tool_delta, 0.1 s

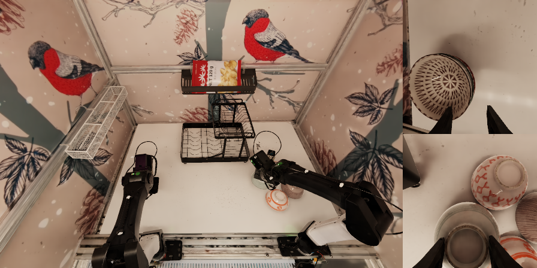R 301 770 409, 20 86 47, 93 -2 -36, 47. L -263 738 332, -25 92 30, 97 24 7, 38. Camera 855, -1 75 66, 100 2 0

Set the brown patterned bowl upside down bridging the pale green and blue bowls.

R495498507500500500455 L502500512500501500501
